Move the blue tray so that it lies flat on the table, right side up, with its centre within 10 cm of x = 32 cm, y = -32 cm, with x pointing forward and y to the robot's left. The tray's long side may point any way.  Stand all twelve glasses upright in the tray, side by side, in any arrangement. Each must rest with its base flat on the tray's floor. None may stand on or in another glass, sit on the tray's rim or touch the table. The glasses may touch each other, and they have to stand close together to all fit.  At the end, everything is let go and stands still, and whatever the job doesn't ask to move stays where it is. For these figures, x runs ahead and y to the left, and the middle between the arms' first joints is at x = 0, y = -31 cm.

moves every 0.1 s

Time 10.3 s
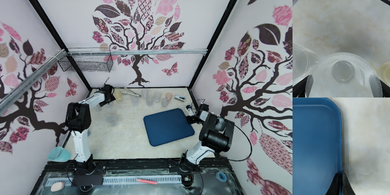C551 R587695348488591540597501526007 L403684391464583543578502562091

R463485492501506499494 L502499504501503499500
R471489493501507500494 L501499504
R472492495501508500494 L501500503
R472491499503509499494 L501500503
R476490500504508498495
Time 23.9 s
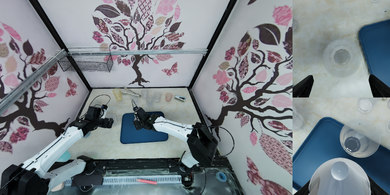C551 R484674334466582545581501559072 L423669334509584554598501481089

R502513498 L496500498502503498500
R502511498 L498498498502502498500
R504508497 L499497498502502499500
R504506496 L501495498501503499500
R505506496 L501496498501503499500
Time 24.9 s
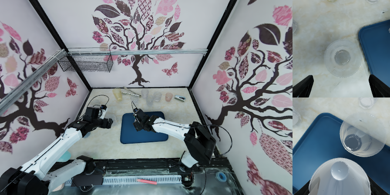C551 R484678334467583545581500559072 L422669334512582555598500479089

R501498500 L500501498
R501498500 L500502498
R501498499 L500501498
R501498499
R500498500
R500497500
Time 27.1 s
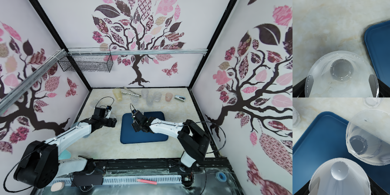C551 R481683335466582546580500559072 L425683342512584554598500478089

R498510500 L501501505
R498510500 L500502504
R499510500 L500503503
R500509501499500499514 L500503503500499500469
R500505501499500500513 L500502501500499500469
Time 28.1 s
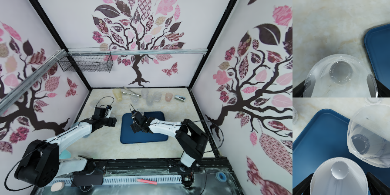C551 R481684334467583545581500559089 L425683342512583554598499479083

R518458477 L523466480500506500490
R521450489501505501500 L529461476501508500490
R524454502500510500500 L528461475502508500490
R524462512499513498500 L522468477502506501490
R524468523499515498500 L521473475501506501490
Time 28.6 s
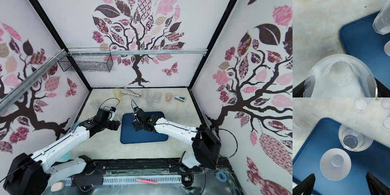C551 R486669333469582548585500553089 L437674332520583552594499467083

R527470529499517498500 L522474474501507501490
R526475530499517499500 L522473477502507500490
R524482533499517498500 L524474477502507500490
R523490535498517498500 L526476478503507500490
R522493536498516498500 L526478478503507500490
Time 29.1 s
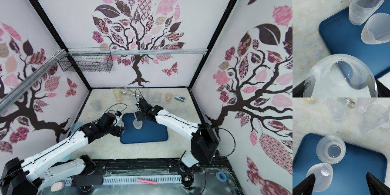C551 R494662346480582554594501534089 L449670321526584547588499453083

R522495539499516498500 L528480480503507499490
R520495540500515499500 L529481483503507499490
R519496541500514499500 L531482485504507498490
R518499541500514499500 L534488489504507499490
R517500542500513499500 L536493492503507499490
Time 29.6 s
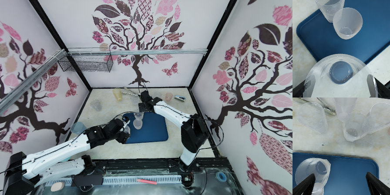C551 R500664363491583556599500516089 L461669311531585542581500441083

R515501541500512499500 L538493496504506498490
R515502538500511499500 L538492502505506496490
R513501533500510499500 L536491506506505495490
R512500527500508499500 L532490508505503495490
R510499523500507500500 L528489508505503495490
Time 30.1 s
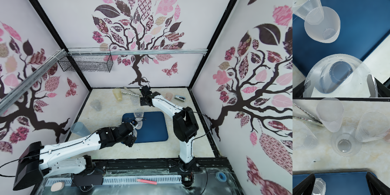C551 R503667377498582556600500504089 L472674309533586538575500434083

R509498517500505499500 L524487508505502495490
R509498514500504499500 L520488509505501495490
R508499512499503499500 L517489508505501495490
R507499511499503499500 L515490508505500496490
R507499511 L514490508505500496490
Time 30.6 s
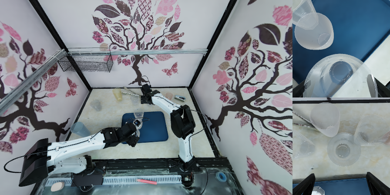C551 R504669382500582557600500500089 L477676310535585539574500433083

R507499510 L513492508504500496490
R507499510 L513492508504500497490
R507498509 L512492507504500497490
R506497507 L510491506504500497490
R505496504 L509488506504500497490
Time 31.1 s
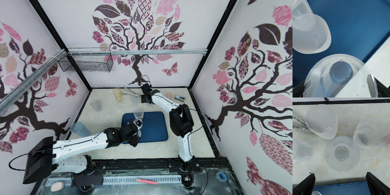C551 R505670385501583556600500499089 L479677310535585539574500433083

R504495503 L507487506504500497490
R503495503 L506488506503500497490
R503495503 L506488505503500497490
R503497502 L506488505503500497490
R503499500 L506488505503500498490
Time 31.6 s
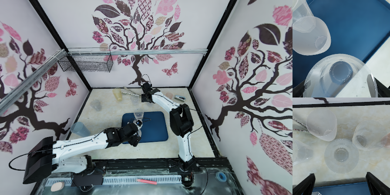C551 R506668386501582557600500498089 L479677311536585539574500433083

R502501499 L505489505503500498490
L503492503
L500497501
hold
hold
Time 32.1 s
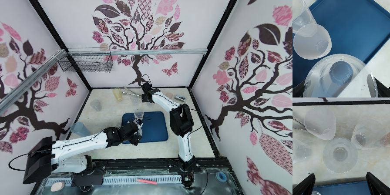C551 R506669385502583556600499499089 L481675312537583541574500433083

hold
R499511509 L503507501
R499522518 L507516503
R499533525 L509520504
R499537528 L507525503
R498523521502500502500 L503521501
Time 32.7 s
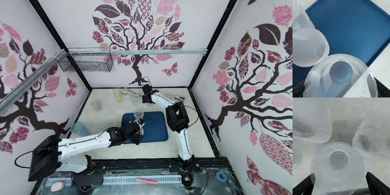C551 R507681391504585553600497498089 L484677314539582542574499433083

R496512518504500503500 L501518499
R495504517505500503500 L500517499
R494500514505499503500 L498517498
R495500510503499502500 L496517497498500503490
R497499505 L495515496498500503490
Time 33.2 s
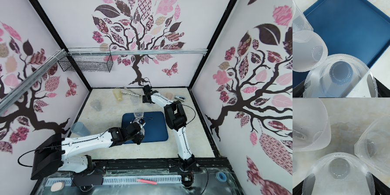C551 R507684395503584555600498498089 L485678314540581543574499433083

R496498504 L495515496498500503490
R497498503 L495515496498500503490
R497499503 L494515496498500503490
R498499502502500501469 L495513497498500503514
R498499502501500501469 L497507498499500502508
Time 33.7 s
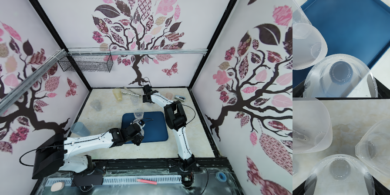C551 R507684396502583556600499498083 L484681314538583542574500433086

R499499501501500501477 L500502500500500501507
R499499500501500501477 L499501500
R500494500501500500477 L495493495
R500489500 L491485491
R500484495500498500490 L484473486
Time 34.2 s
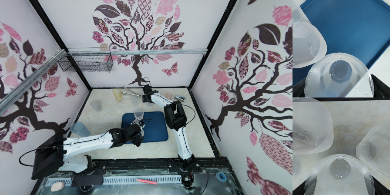C551 R506683396501583556600499498083 L483680312538583542573501432089

R500479491500496500490 L479462483
R500478489500496500490 L480463485
R501474487501494500490 L474468495499497501500
R502470484501492501490 L468472505498495501500
R502468482502491501490 L462471511498494501500
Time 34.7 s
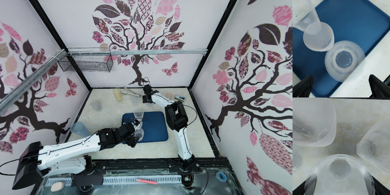C551 R506682393499584554600499505083 L475669310537582543575501434089

R501471487502493501490 L471476510498496501500
R502473489502493501490 L473478510498496500500
R502475489502492501490 L471481512498496501500
R503475486502491501490 L464480518498493501500
R503475488502493501490 L474481512499496499500
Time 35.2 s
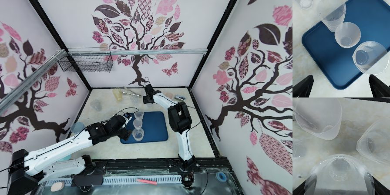C551 R506678389494584553599499514083 L462663318530583547583502444089

R501472490503492501490 L475481512499496499500
R501473490503492501490 L472483513499495499500
R502474487502491501490 L465481518499492499500
R503477489502493501490 L475482513500495498500
R503477488502492502490 L476483511500496498500
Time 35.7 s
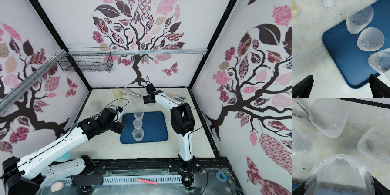C551 R506674387489584553597499522083 L450659325524583550589502454089

R503478487502492502490 L473484513499495498500
R503479485502490501490 L465483518499492498500
R501478489503492502490 L475484513500494498500
R500478489503492502490 L477486511500495498500
R500479488503492502490 L474489512500494498500
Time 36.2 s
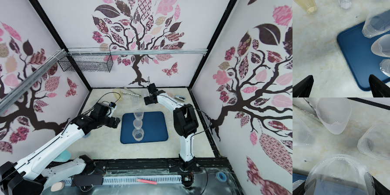C551 R507673384484584551595499531083 L438657332518583553594502465089

R501479486503491502490 L466488517500491497500
R501480489503492502490 L474489513500494498500
R500479489503492502490 L477491514500495498500
R500480487503491502490 L475493515500494498500
R500482484503490502490 L468493520500491497500
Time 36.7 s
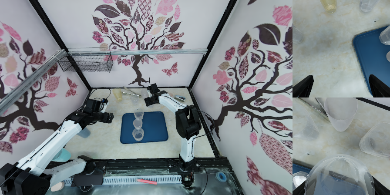C551 R508671380480585549592499540083 L424657338509584554598502480089

R500482487503492502490 L476492516501494498500
R499482487503492503490 L478491518502495497500
R499483486503491503490 L477492521503494497500
R499485482503490502490 L469493526503491497500
R499485486503492502490 L477492521503494498500
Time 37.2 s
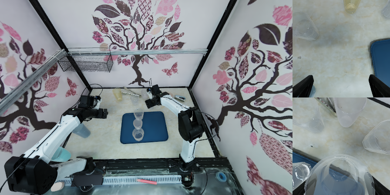C551 R508671376475585546588499548083 L412658345501585553600502494089

R498485486503492503490 L479493523504495498500
R497486484503491503490 L477494525504494498500
R497488480503490503490 L469496530504492498500
R497487483503492503490 L477495524504494498500
R496488483504492503490 L478496525504495498500
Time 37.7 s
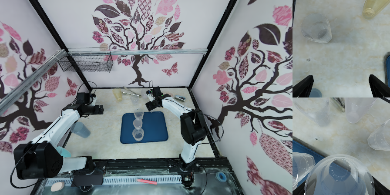C551 R508672371471585544583500556083 L401662352495585552600502506089

R494490481504491503490 L477496528505495498500
R494493476503490503490 L470499533505493498500
R494490481503491503490 L478498526504495498500
R492490482503492503490 L481498525504496498500
R491491483504492503490 L483496526505496498500
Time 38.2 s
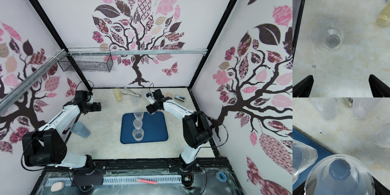C551 R509674366468585542579500562083 L392666361491585552599502514089

R491493481503492503490 L481497527505495498500
R490493481503492503490 L482499524504495498500
R490491485503493504490 L487497518504496498500
R491490487503495504490 L490495516504497498500
R491490489503496504490 L491494515504498498500
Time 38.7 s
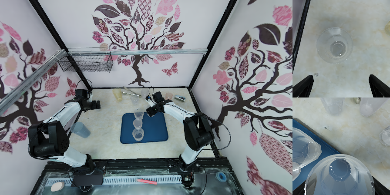C551 R508676361465585540576500566083 L387669367489584552598502518089

R491490489503496503490 L491494515504498498500
R491491489503496503490 L491495514503498498500
R492491489502497503490 L492495513503498498500
R493491490502497503490 L492495512503499498500
R493490490502497503490 L492495512503499498500
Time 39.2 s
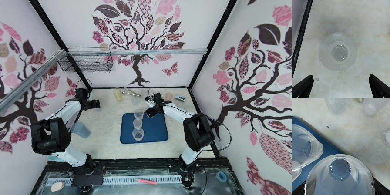C551 R507677360465585540575500567083 L384670370488584552598502520089

R494490491502498503490 L494494510503499498500
R494489491502498503490 L496493508503499498500
R494488492502498503490 L498492507503500498500
R494488493502498503490 L498492506503500498500
R494488493502498503490 L498492506503500498500
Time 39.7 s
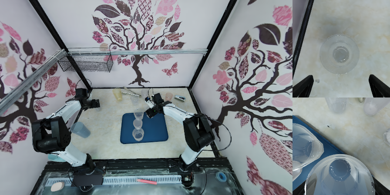C551 R506677359464584540574500567083 L384671371487584553598502520089

R495488493502498503490 L498492506503500498500
R495490494502498503490 L498493505
R497494496 L499496503
R498499498
R499502498
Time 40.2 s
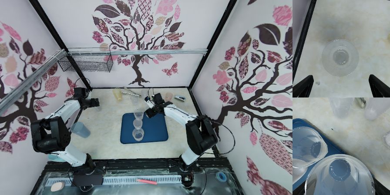C551 R505674358461582541573500568083 L383669372489583555598500520089

R500502499
hold
hold
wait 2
R499509501 L497511507
R497519501 L494523514
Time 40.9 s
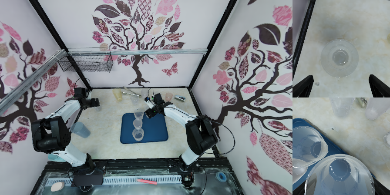C551 R505675358461582541573500569083 L383670373489583555598500520089

R496523500 L492533521
R495524501 L493536525
R496519503 L495521521
R497515504 L497510519504500501500
R498512503 L497504517504500501500
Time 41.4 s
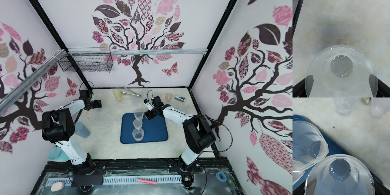C551 R503679357460582542572500569083 L381683379489585552598500521089

R499512502 L498501514504500501500
R501512501 L499501508
R502512501498502498490 L500500502
R502511500498502498490
R502511500498502498490
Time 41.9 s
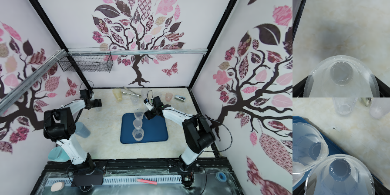C551 R503680358459581542572500569083 L380684382489583554598500521089

R502511500498501498490
R502509501498501498514 L501500500500500500469
R502506501499501498508 L501500500500500500469
R502501501500501499507 L501500499499500500476
L501500499499500500476
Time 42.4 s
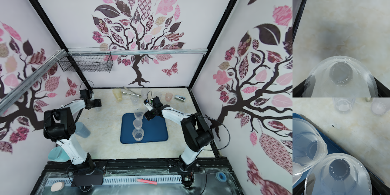C551 R503682358461582541573500569089 L380684382489583555598499521083

R504494497 L503491498500500500476
R506488494 L506483497
R510479489 L518479490500505501490
R514471485 L529474483500509501490
R515469485 L533473482501511501490
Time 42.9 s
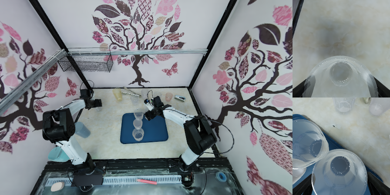C551 R504677356461582542573500569089 L384681380491583554598499518083

R520470490499501499500 L538473480501515501490
R525474496498502499500 L538477479500518501490
R526475501498502499500 L535482479499518501490
R525470511499504500500 L536482480499520500490
R524467519500505501500 L537481482500523500490
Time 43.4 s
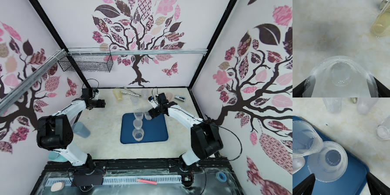C551 R513670357465583543577500563089 L397673375501583556600499500083

R519471517501504501500 L531484484500520500490
R519478521500506501500 L535485484500521500490
R520486523497509500500 L538485483500523500490
R517491520497508500500 L533487485500520500490
R517492522497510500500 L538487483501521500490
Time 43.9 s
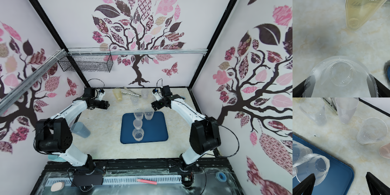C551 R519662368469582549583499555089 L408670371514584553597499477083

R516494521497512500500 L541488483501521500490
R514494523498512500500 L542488483502520500490
R514496524498513500500 L544493480501519500490
R514498524498513500500 L544497478501518500490
R514498526499514500500 L546500476500517500490
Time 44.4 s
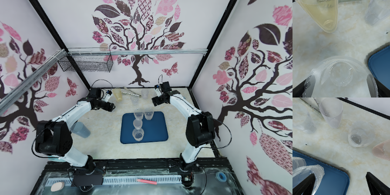C551 R522662377475582551590500544089 L424668367524584549590499457083

R512498518499511500500 L534498481501513499490
R512499520499511500500 L533498482501511499490
R513500525499511500500 L534499481502510499490
R513502532499512500500 L540500480503511499490
R513502524499510499500 L532498484503509499490
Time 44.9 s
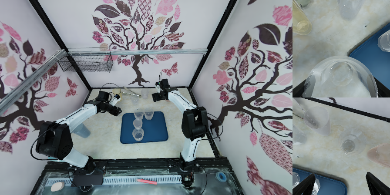C551 R524663387481582554595501532089 L439672360532585543582498443083

R512505520499509499500 L528497487503507499490
R511504517499507499500 L525497490504505499490
R511504520499507500500 L524498489504504499490
R511504519499506500500 L524498488503504499490
R511503514499505499500 L517496492503502499490
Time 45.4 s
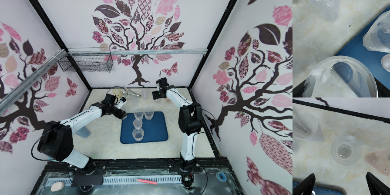C551 R525666394485582555597501526089 L449674355535585540578497437083

R509502510499504499500 L512495495504501499490
R508502508 L509496496504500500490
R507502507 L509498495503500500490
R507503507 L509497495503500500490
R507502507 L508497496503500500490
